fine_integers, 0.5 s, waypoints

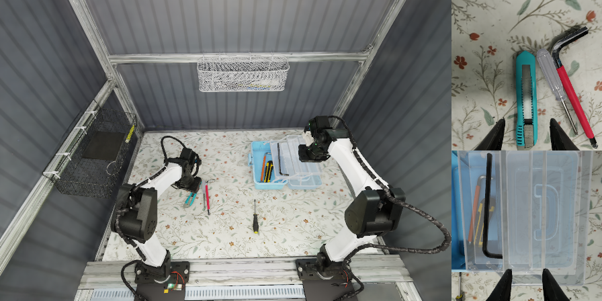R 390 -288 190, 36 0 -93, -3 -100 -1, 29. L 333 216 56, 18 -8 -98, -35 -94 1, 45. Camera -122 54 884, 63 0 -77, -2 -100 -2
38991,-28786,18995,-30824,563,-5757,2872,33296,21644,5629,30333,-5487,2919,4460

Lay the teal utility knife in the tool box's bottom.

39000,-28784,18973,-30824,562,-5760,2986,33096,21691,2551,30463,-5274,2703,4524
